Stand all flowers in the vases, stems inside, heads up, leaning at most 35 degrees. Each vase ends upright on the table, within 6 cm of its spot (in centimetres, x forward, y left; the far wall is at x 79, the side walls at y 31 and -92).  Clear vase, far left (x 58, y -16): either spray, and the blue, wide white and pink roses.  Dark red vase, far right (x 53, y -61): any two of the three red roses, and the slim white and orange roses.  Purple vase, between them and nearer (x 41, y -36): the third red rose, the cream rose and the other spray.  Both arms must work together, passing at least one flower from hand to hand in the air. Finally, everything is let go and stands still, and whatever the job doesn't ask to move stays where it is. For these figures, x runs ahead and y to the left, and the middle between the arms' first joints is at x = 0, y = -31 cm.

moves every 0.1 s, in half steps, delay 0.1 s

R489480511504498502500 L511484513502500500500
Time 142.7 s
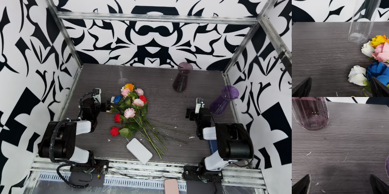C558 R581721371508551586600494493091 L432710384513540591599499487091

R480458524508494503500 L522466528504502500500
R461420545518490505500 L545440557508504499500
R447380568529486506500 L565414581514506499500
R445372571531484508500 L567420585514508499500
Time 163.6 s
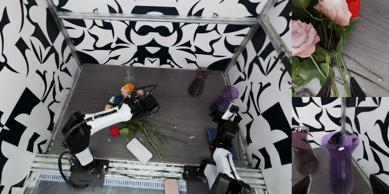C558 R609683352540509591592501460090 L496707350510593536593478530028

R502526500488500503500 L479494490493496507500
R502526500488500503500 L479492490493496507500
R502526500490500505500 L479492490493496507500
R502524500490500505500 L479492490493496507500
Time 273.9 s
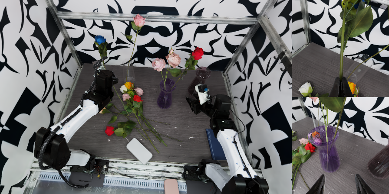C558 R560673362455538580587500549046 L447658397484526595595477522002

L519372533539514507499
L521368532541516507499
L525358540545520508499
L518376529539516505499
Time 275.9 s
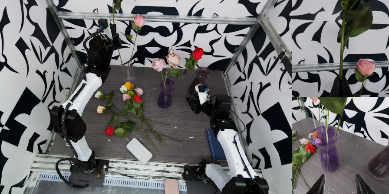C558 R559672362454538580587500549046 L464605426522471593597500477002

L525418512531510508499
L523436508527508506499
L518442505522506504499
L512442495522506502499
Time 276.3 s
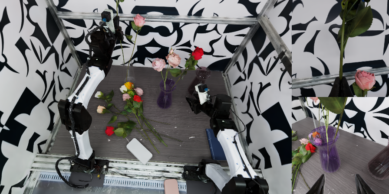C558 R559672362454538580587500549046 L467604431526468591597504474002

L509442489520504500499
L507446487520504500499
L507450487518502499499
L507456491518502499499
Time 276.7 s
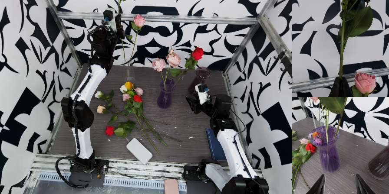C558 R559672362454538580587500549046 L468604433527467590596505473002

L507456491518502499499
L503450488518500499499
L500444480520500498499
L498438474520502498499
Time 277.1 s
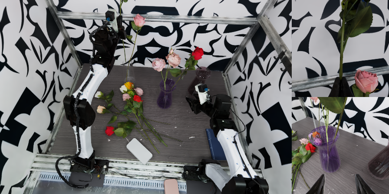C558 R559672362454538580587500549046 L469606436527468591596505473002

L498436474520502498499
L498436474520502498499
L498436474520502498499
L498438474520502498499
L498440474520502498499
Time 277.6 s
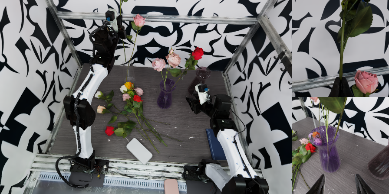C558 R559672362454538580587500549046 L469605435527467590596506473002

L498448476518500499499
L498456480516500499499
L498458480514500497499
L498458480514500497499
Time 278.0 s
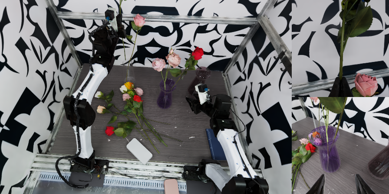C558 R559672362454538580587500549046 L469604435527465590596506473002

L499460482514500497499
L499460482514500497499
L499460482512500497499
L499460482512500497499
L499462482512500497499
L499462482512500497499
L499462482512500497499
L499462482512502497499
L499462482512502497499
L499462482512500497499
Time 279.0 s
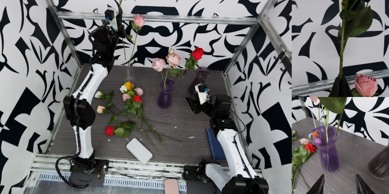C558 R559672362454538580587500549046 L469603434527464589596506473002

L499464484512500497499
L499466484510500497499
L499466484510500499499
L501468484510500499499
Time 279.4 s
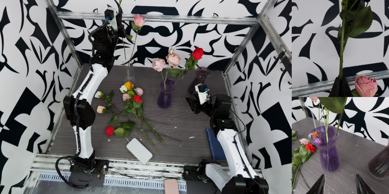C558 R559672362454538580587500549046 L469602434527463589596506473002

L501468484510502499499
L499470486510500497499
L501482486508502497499
L501494488508502497499
L503522492508502495499
L504550496504502496499
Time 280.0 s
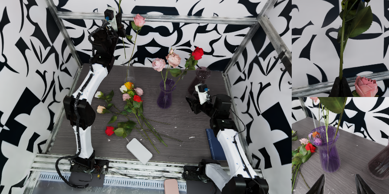C558 R559672362454538580587500549046 L469604435527462589596506473002

L503564492504502496499
L501552482510502495499
L496520474513502493499
L496510470517502493499
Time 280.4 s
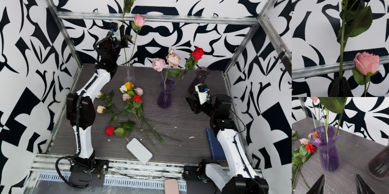C558 R559672362454538580587500549046 L470624438528469591596507473002

L493508468519502490499
L494522470517502493499
L492532477513502491499
L493536483513502489499
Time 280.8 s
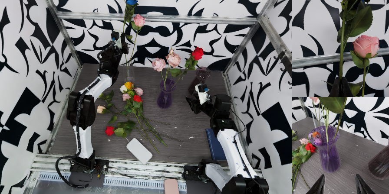C558 R559672362454538580587500549046 L470633436528467590596507473002

L491540489511504489499
L486556503503504486499
L481568516495506484499
L479568520491508485499
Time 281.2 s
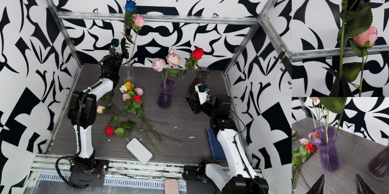C558 R559672362454538580587500549046 L470641436528465589596503471002

L479544514493506487499
L481534510495506488499
L487528507495506488499
L491532507495506490499
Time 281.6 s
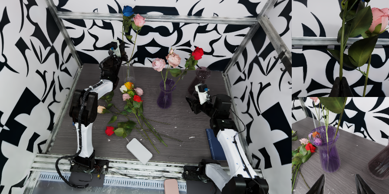C558 R559672362454538580587500549046 L467647439528467590595497470002

L489536509493506491499
L489536509493506493499
L489528507495504492499
L490526503498504494499
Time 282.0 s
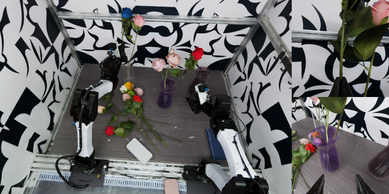C558 R559672362454538580587500549046 L466652441528470591595493468002

L492524501
L492526501
L492524501
L492518501
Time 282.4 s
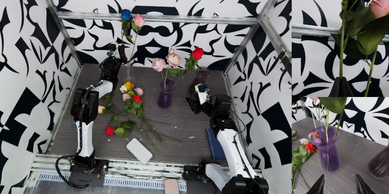C558 R559672362454538580587500549046 L466654441529470591594491467002

L492512499
L492508497
L492506497
L492506497
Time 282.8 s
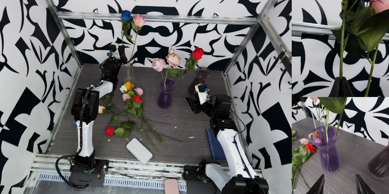C558 R559672362454538580587500549046 L466655441529470591594491467002

L492508497
L492508499
L492506499
L492506499
L492506499
L492506499
L492506499
L494508498
L498506498
L500504498
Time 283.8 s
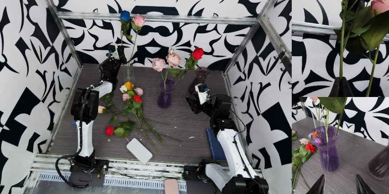C558 R559672362454538580587500549046 L465656441529470591594490467002

hold
hold
hold
hold
L502502500498500498540
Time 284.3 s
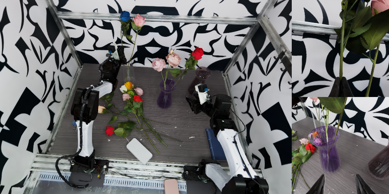C558 R559672362454538580587500549046 L465656441529469591594490467002

L500500500498500498540
L500500500498500500532
L502500500498500500506
hold
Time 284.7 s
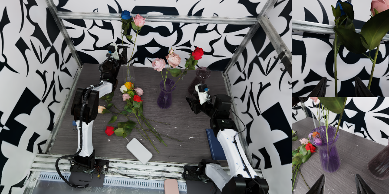C558 R559672362454538580587500549046 L465656441529469591594490467046

hold
hold
hold
L494496476
L486494453
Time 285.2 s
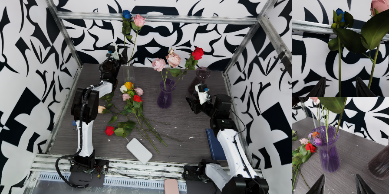C558 R559672362454538580587500549046 L465657441529470591594490467046

L478482426
L473442408508498497500
L470414404516498495500
L470422404511494491500
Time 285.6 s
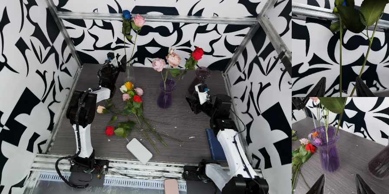C558 R559672362454538580587500549046 L462663430529479593594489468046

L473448408499492490500
L481468435497492492500
L486490449483488489500
L496516452471484488500
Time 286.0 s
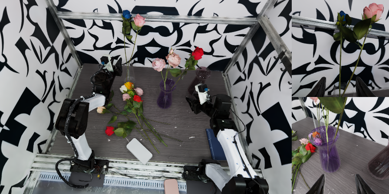C558 R559672362454538580587500549046 L458657418525478594595485471046

L498542446457482485500
L495548442453478486500
L488552445449476484495
L484562445447474486495
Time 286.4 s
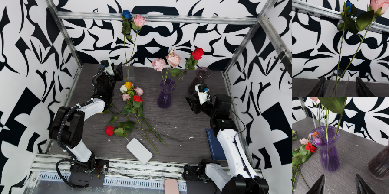C558 R559672362454538580587500549046 L459663410518496598595473482044

L483570443443474486495
L483576441443474486500
L483578437441474487500
L483578435441474487500
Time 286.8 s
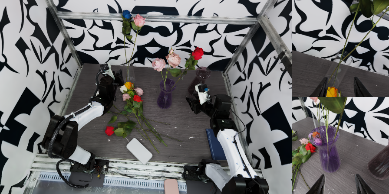C558 R559672362454538580587500549046 L458672402509520598593463499040

L483572433441474489500
L483562433445474488500
L485548433447474486494
L485544433449472486494
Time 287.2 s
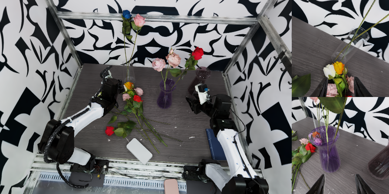C558 R559672362454538580587500549046 L457685393501547588590460520037

L484544431449472486495
L484546427447474488500
L484552425447474490500
L486556423445476490500
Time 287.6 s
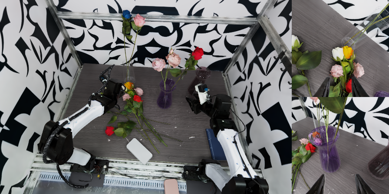C558 R559672362454538580587500549046 L456691384496567575583460540033

L490564425443478490500
L492568426441480491500
L493550442455484494500
L490546455462488499500
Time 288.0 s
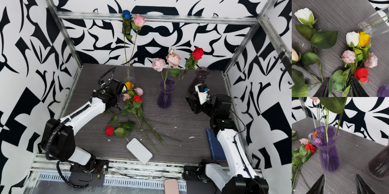C558 R559672362454538580587500549046 L456701376495583556576467556033

L487540467468490503500
L488540475472490504500
L484534479474490504500
L485526483480492506500
